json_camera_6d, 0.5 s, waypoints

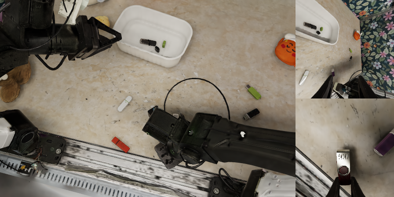R 63 142 707, -14 29 95, 83 -49 27, 17. L -84 -134 587, 80 -12 59, 57 -16 -80, 41. Camera 733, 0 -40 -92
{"right": {"position": [0.063, 0.142, 0.707], "rotation": [-0.543, -0.823, 0.169, 0.828, -0.491, 0.270], "gripper": 0.017}, "left": {"position": [-0.084, -0.134, 0.587], "rotation": [-0.193, -0.980, 0.054, 0.575, -0.158, -0.803], "gripper": 0.041}}

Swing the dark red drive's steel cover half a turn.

{"right": {"position": [0.067, -0.022, 0.691], "rotation": [-0.857, -0.477, -0.193, 0.331, -0.799, 0.503], "gripper": 0.000}, "left": {"position": [-0.084, -0.134, 0.587], "rotation": [-0.194, -0.980, 0.053, 0.576, -0.157, -0.803], "gripper": 0.042}}
